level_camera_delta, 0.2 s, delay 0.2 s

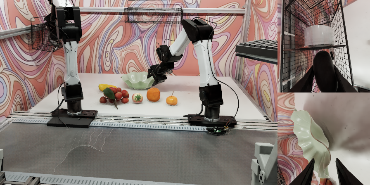R 70 443 1476, -48 71 51, 48 70 -53, 52. L -443 163 1429, -32 76 57, 85 50 -18, 43. Camera 503, 0 33 94, 100 0 0

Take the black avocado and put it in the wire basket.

R499500501500501501499 L494512509499502502461
